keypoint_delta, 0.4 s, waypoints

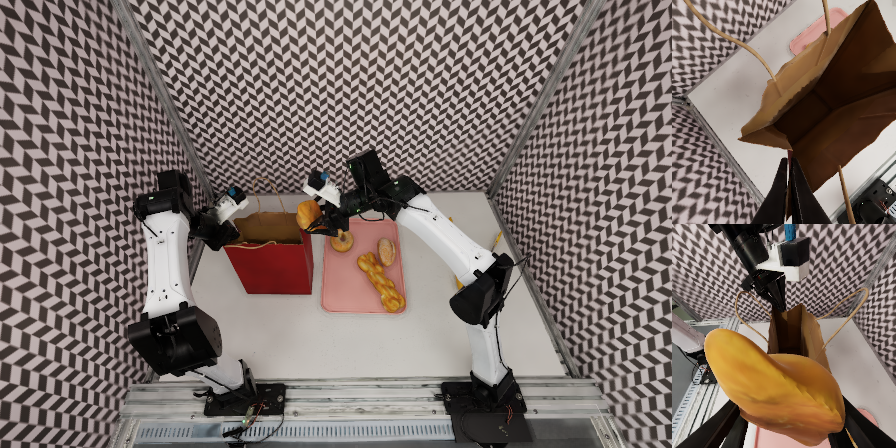R -69 555 467, -89 46 -1, 1 5 100, 69. L -271 609 461, 33 84 42, 74 4 -67, 2. Camera 879, -1 78 63, 100 1 0

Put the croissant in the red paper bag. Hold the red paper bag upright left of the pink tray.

R484486501490486531496477500 L501503501506498499513499493
